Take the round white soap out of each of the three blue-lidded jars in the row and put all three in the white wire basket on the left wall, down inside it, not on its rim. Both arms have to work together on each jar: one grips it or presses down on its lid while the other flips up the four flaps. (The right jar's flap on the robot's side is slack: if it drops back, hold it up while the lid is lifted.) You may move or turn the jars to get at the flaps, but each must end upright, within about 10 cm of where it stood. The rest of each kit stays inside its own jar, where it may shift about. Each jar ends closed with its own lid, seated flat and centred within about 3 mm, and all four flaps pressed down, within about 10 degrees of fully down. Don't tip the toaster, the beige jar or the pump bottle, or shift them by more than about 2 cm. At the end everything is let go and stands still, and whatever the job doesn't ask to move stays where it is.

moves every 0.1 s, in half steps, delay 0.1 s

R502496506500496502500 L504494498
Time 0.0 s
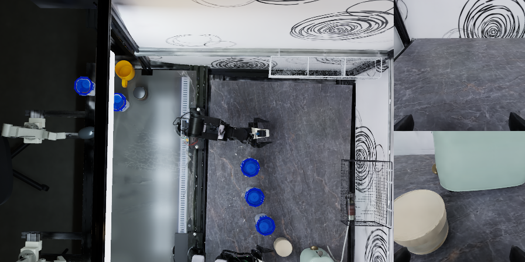C589 R589984104593536496495502400095 L587979256597523507506504400095

R502492512498494502500 L510486496500500498500
R507474524496486506500 L524464493498498494500
R511452536492478508500 L538438489498496488500
R513428552490466512500 L546414481496492484500
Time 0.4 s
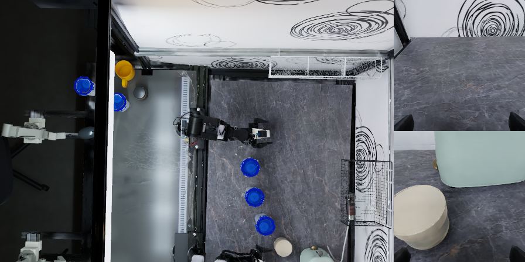C589 R589982105592538498498501400095 L589976255597522506506504400095

R508426562489460520500 L543406475496490484500
R494436568487454532500 L529408451496490488495
R484448572485452540500 L516412436498488492495
R474468569485454542500 L498434428498488496494
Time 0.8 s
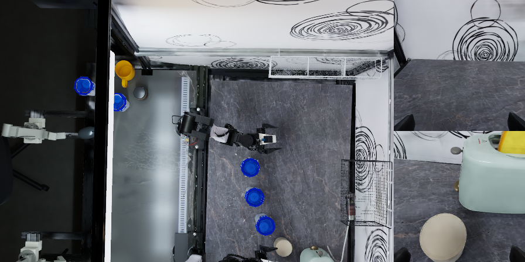C589 R593967112591541511514496401095 L595962247599513506506501400092

R466484563485458538500 L486456436500486498500
R461494557487462536500 L479472447500486500500
R467498543491472528500 L483480470502486500500
R473490543491472522500 L481476468500488496500
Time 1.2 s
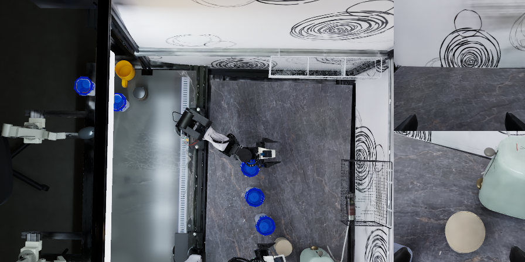C589 R590960121579556524534493406095 L592955231599512504504502400087

R475490545489472520500 L477478459500488496500
R475488551489468522500 L468478441498492496500
R481488542490474516500 L477480453498492496500
R479492541490474516500 L477486459498492496494
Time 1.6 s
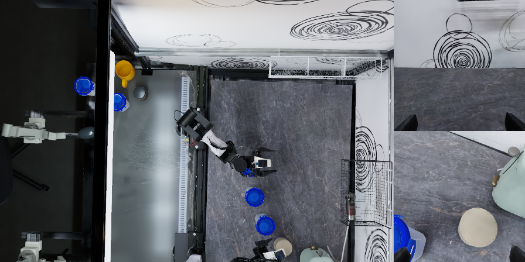C589 R588959125572563529544492410095 L587953222599510504503502400087

R473498543488472518500 L473492457500492496494
R473494551489470520500 L464490439498494494500
R477492543490474516500 L473484451496494494500
R475496541490474516500 L473480455494492492491
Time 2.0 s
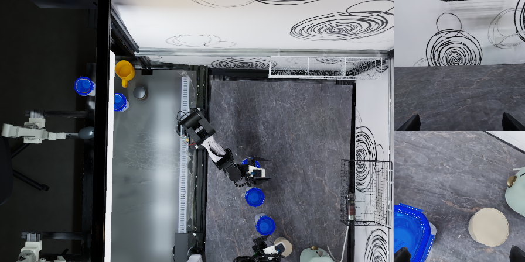C589 R586958131563570533554491417095 L582954212599510502501505400082

R473500541488474516500 L471480453494492492491
R471500547486470518500 L462484439494496492495
R477498539490476514500 L471486451496498494500
R475498535488476514500 L471486455494496494500
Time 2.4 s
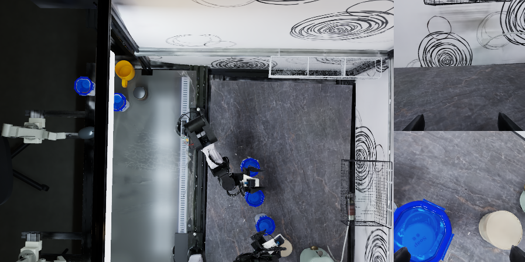C589 R583957137553577536564491424095 L576954202600508499499504400074

R473500535486476514500 L469486451494496494500
R471500543484472516500 L460490437496498494500
R477500533486478514500 L467490449
R477502527486478512500 L467492453498498496500
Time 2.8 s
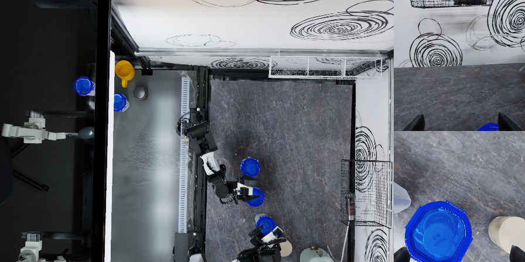C589 R580957143544582538574491433095 L569954192600506496496503400074

R475504525484478512500 L465492451498498496500
R475502531484476512500 L456496437500500496500
R479500525486480510500 L463498449
R482500516488486510500 L465504451502500498500
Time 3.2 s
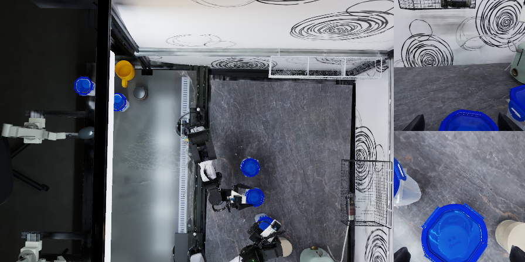C589 R578958148536586537580492441095 L563954182600504493493502400074

R484500510490488508500 L463508449502500500500
R486500510492490506500 L458514437502502500500
R486500508494490506500 L465512449
R490498506494494504500 L471526451504504502500
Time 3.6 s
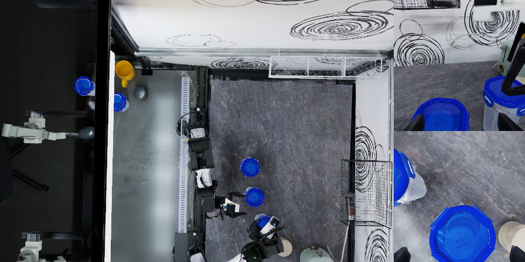C589 R576958149531588535583492445095 L556955172599503490490502401073

R494496504496494502500 L477536449502504502500
R494496504 L476546439502506504500
R494496504 L480554440502506504500
R496496504 L489550450502506504500
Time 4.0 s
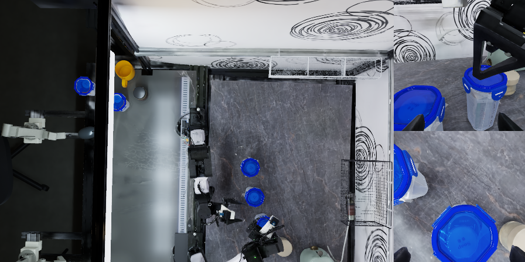C589 R576958149530589535584492447095 L551962162599505485485503401073

R496496502 L497544462500504504500
L499536468
L501530472500504504500
L503528478
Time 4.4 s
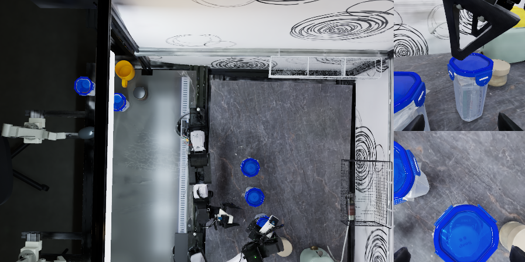C589 R575958150529589534585492448095 L551967158598506484484502401073

L505526480
L506526482502502504500
L508524484
L508518488
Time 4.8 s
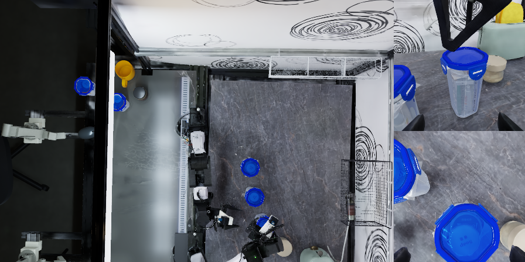C589 R575958150529589534585492448095 L551971156598507482482502402073

L508520490502502504500
L510524490
L510520490
L508516492
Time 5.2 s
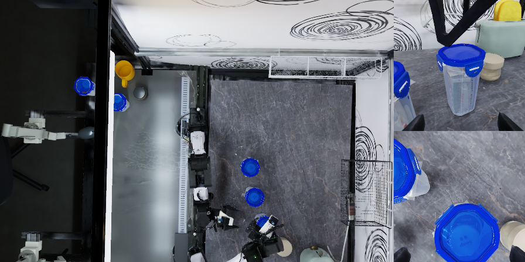C589 R575958150529589534585492448095 L551972155598508481481501402073

L508512494
L508508496
L508508496
L506508498
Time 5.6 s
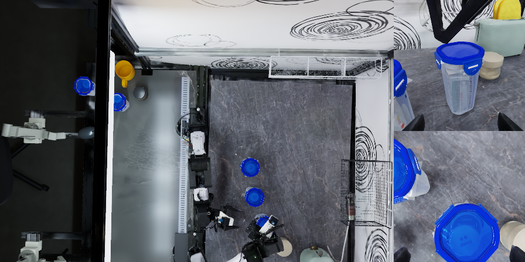C589 R575958150529589534585492448095 L551973154598509481481501402073

L506508498
L504506500
hold
hold
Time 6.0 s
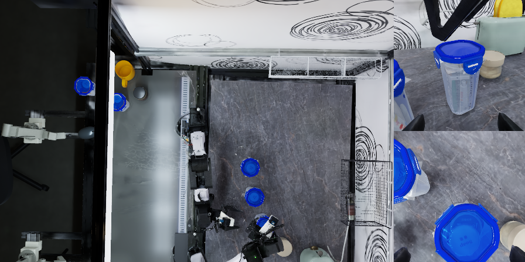C589 R575958150529589534585492448095 L552974154598509481481502402073

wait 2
R504504498500502502500
R506506496
R510514494498500504500
R512516492498500506500
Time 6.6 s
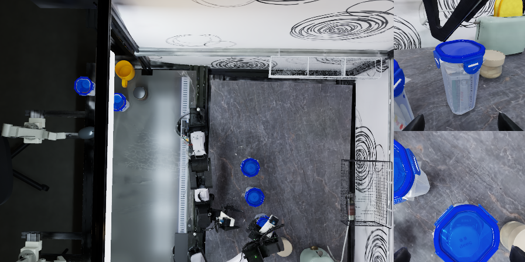C589 R576959150528590534585493448095 L552974154598510481481502402073

R510514492
R508514492498498504500
R508514488498498504500
R508516488498496506500
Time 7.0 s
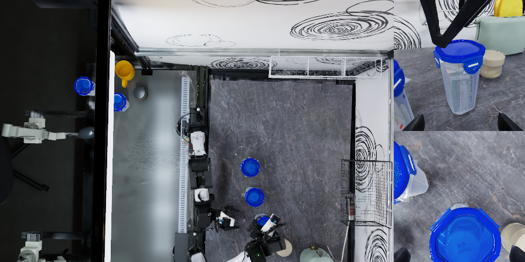C589 R577961150526591533586494449095 L552974154598510481481502402073

R506512490
R504510492
R500508492
R500506492
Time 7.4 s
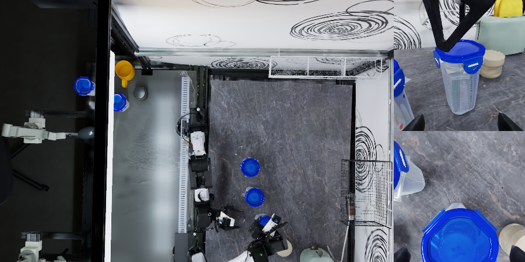C589 R578963149525592532587494451095 L552974154598510481481502402073

R498504494
R498504496
R498504496
R498504496
R498504496
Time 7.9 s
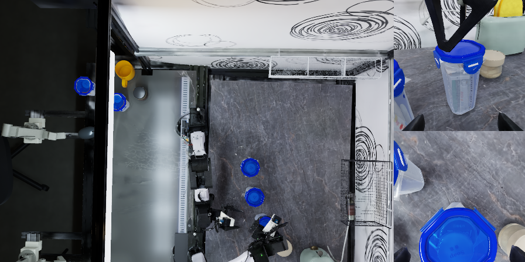C589 R579963149525591532587494451095 L552974154598510481481502402073

R496504498
R496504500
R496504500
R496504498
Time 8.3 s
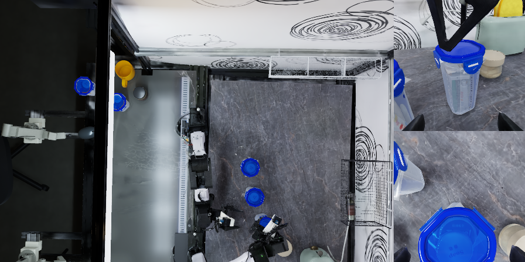C589 R579963149524591533587495451095 L552974154598510481481502402073

R496504498
R496504498
R496504498
R496506498498500504500
R496508498
R496512498498500506500
R498516498
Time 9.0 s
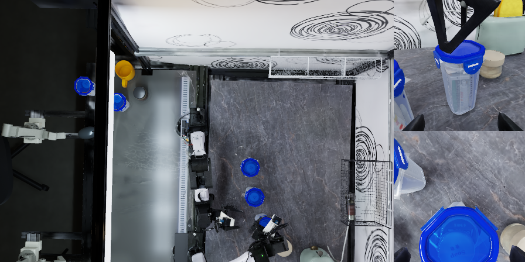C589 R578964148522592533587496451095 L552974154598509481481502402073

R498516500498500506500
R500516500
R502516500498500504500
R502514500498500504500
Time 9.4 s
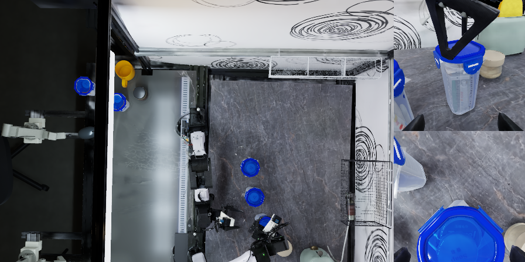C589 R578966148520593532587498451095 L552974154598509481481502402073

R502514500
R502514502498500504500
R502512500
R502510500
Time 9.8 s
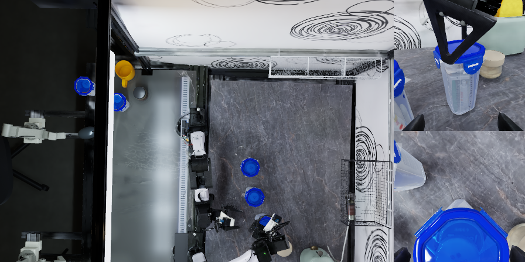C589 R578968148518593531587500451095 L552974154598509481481502402073

R502506500
hold
hold
hold
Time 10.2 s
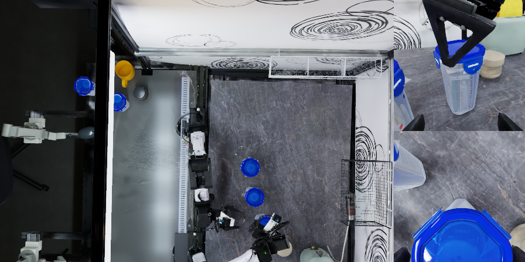C589 R578969148517594531587500451095 L552974154598509481481502402073

hold
hold
hold
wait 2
R500500500500500502495
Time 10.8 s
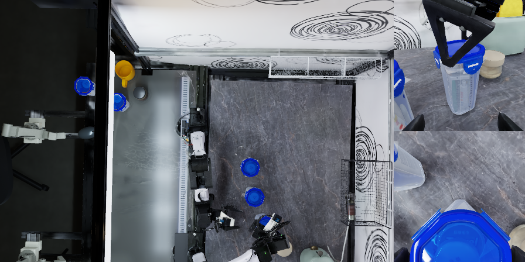C589 R578969148517594531587500451095 L552974154598509481481502402073

R500500500500500502495
R500500500500500502494
R498496502500500500494
R498494502500500500494
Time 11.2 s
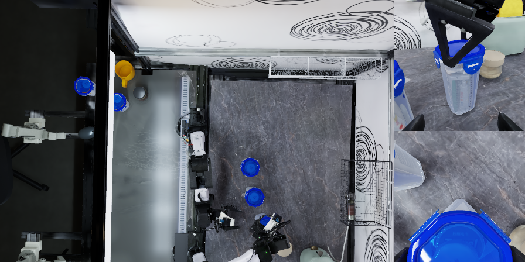C589 R578970148517594531587500451087 L552974154598509481481502402073

R498494502500500500494
R500494502500500500494
R500494502500500500495
R500494502500500500495
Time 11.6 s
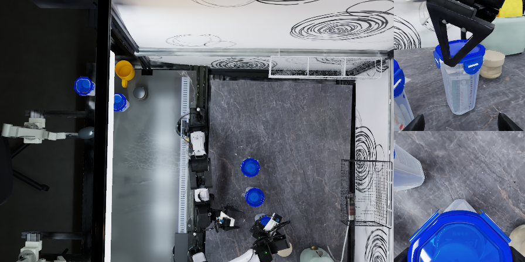C589 R578970148517594530587501451086 L552974154598509481481502402073

R502494502500500498507
R502494500
R502492500
R502488500
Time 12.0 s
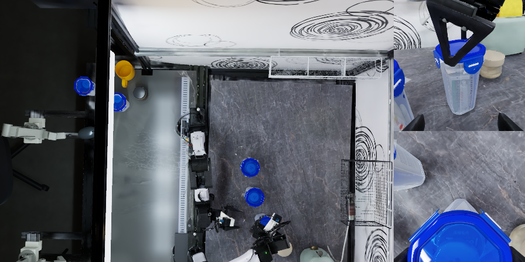C589 R578970148516594530587501451086 L552974154598509481481502402073

R502484500502500496500
R504480500502500492500
R506478502504500490500
R506474502504500488500
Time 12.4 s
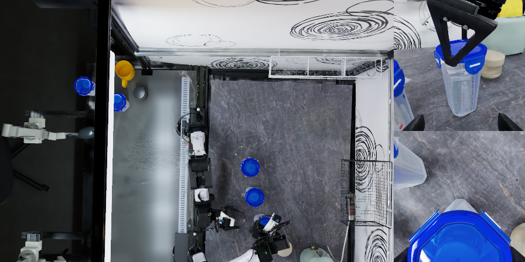C589 R577969148515594530587502451086 L552974154598509481481502402073

R506472502504502488500
R504470502504502488500
R504470502504506488500
R502470502504508488500
R502470498504516488500
R502474496504520488500
R500478494504526490500
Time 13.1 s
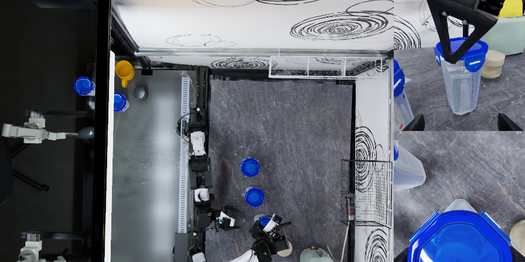C589 R577968147517594530585501447086 L552974154598509481481502402073

R500484494504528490500
R504484494504530488500
R506482496504530488500
R508480496504530486500
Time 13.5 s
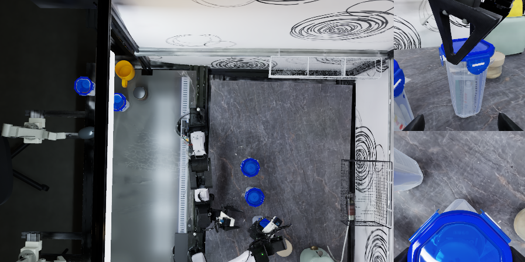C589 R575968146519594527578502437086 L552974154598509481481502402073

R510480496504530486500
R510482494504530486500
R510482494504530486500
R510482494504532486500
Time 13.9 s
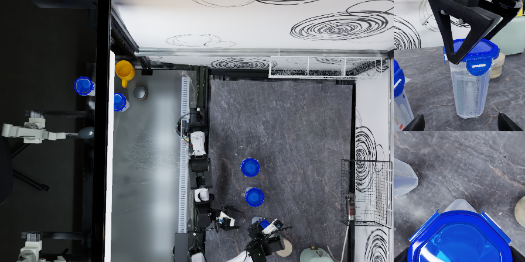C589 R575968144523594524568502427086 L552974154598509481481502402073

R510480494504532486500
R512480496504528484500
R512480496504526484500
R514480498504520484500
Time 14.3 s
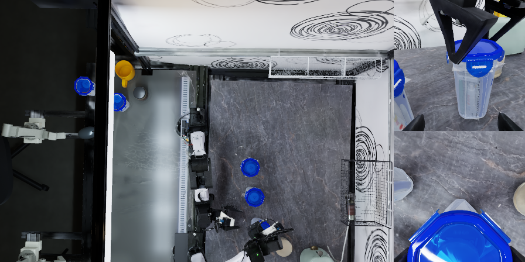C589 R574968143526595520557502418086 L552974154598509481481502402073

R514480500504516484500
R514480500504510484500
R514480502502508484500
R514480504502504484500
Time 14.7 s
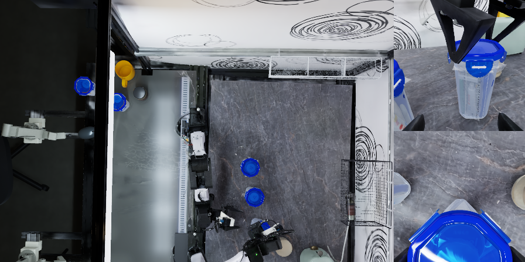C589 R574968143527595519552502415086 L552974154598509481481502402073

R514480504502504484500
R512482504502502486500
R512488502502502490500
R508496502
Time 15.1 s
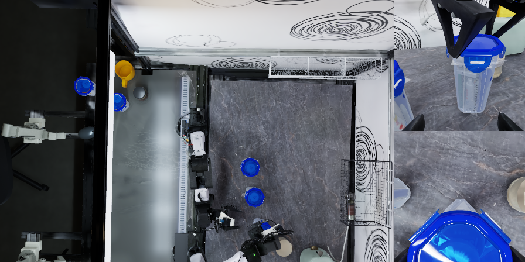C589 R575966143532593519551500414086 L552974154598509481481502402073

R504502500
hold
hold
hold
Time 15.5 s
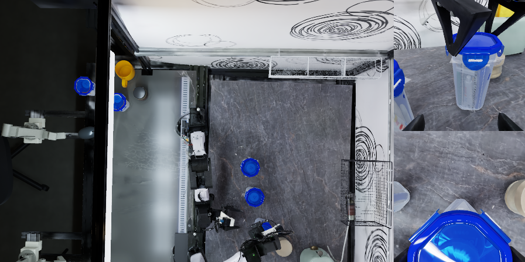C589 R575966143534592519551499414086 L552974154598509481481502402073

R500502500500500502504
R500504500
R500508500
R502512500498500504500
R502514500
R502516500498500506500
R502518500496500506500
R502520500496500508500
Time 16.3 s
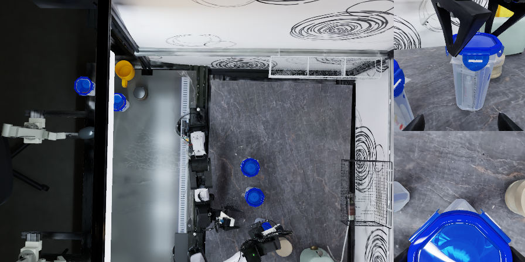C589 R575966143533592519551499414086 L552974154598509481481502402073

R502522500496500508500
R502520500496500508500
R502518500498500508500
R502518500498500506500
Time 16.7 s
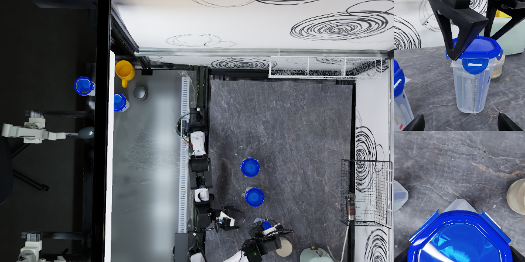C589 R575968143532593518551500414086 L552974154598509481481502402073

R502516500498500506500
R502516500498500506500
R502516500498500506500
R502514500498500506500
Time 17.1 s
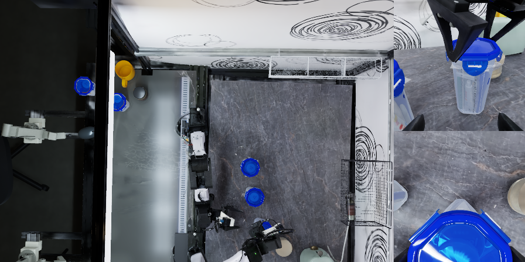C589 R576969143531593518551500414086 L552974154598509481481502402073

R502512500
R502512500
R500510500
R500504500
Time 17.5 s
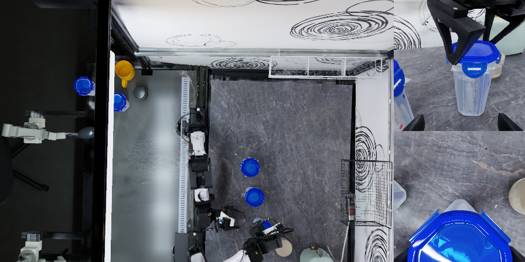C589 R576970143530594518551500414086 L552974154598509481481502402073

R498504500
R498504500
hold
R498504498
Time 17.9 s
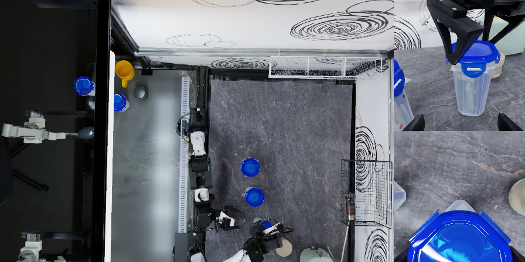C589 R576970143529594517551500414086 L552974154598509481481502402073

R496504498
R496502498
R496502500
R496502500
R496502500
R500502498
R502502494500502500500
R502500496500502500514
hold
R500500498500500500507
R500498498
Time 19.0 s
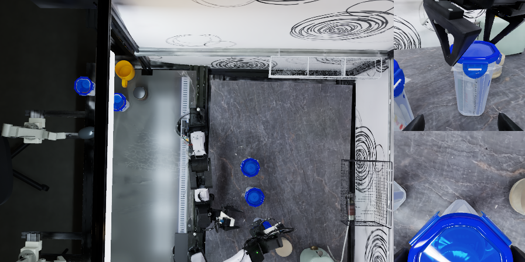C589 R576970143529594517551500414093 L552974154598509481481502402073

R500496498
R500494498
R500490498502500496500
R500486498
R498480498502500494500
R498476498504500492500
R498470498504500490500
R496466498504500490500
R496462496504500488500
R496460496506500488500
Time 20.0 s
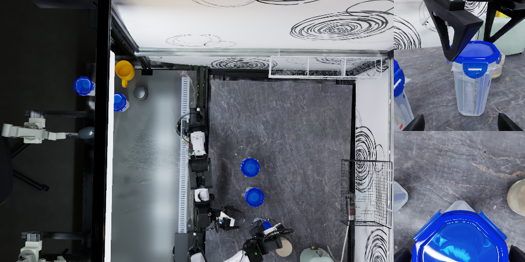C589 R576967143532593519551500414093 L552974154598509481481502402073

R494458496506498486500
R494456496506496486500
R494462498502484490500
R494470500500474494500
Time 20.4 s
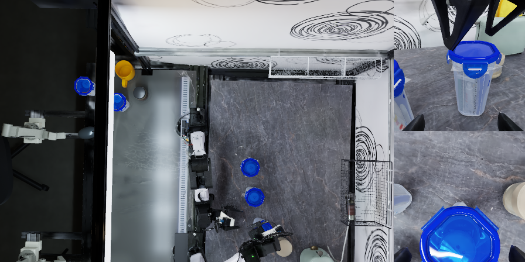C589 R576963143536591521552499414093 L552974154598509481481502402073

R492476500498460496500
R490480502496452498500
R486486504494444500500
R486492506494440502500
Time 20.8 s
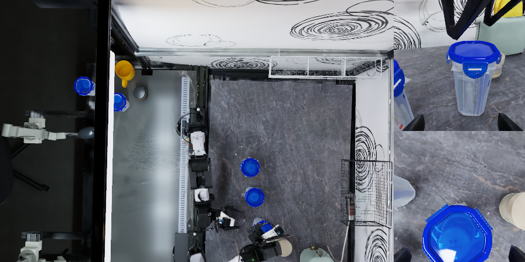C589 R576959143534590527567497426093 L552974154598509481481502402073

R484496506494438504500
R482498504494438504500
R480500505494438504500
R480500505494438502500
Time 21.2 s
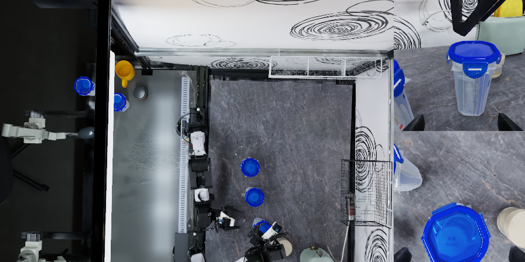C589 R576958143525591533584496446093 L552974154598509481481502402073

R480502505494438502500
R480504503494438502500
R480506501494438502500
R480506501494438502500
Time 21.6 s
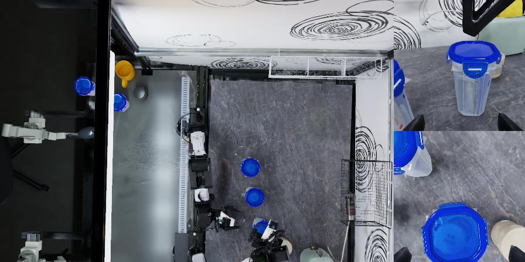C589 R576958143518592535595494469093 L552974154598509481481502402073

R480506499496438502500
R480506499496438502500
R478508497496438502500
R478508497496438502500
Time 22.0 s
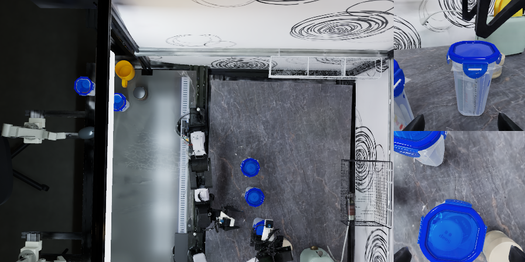C589 R577959142508593536600491500093 L552974154598509481481502402073

R478508497496438502500
R478508495496438502500
R478508495496440500500
R478508495498444500500
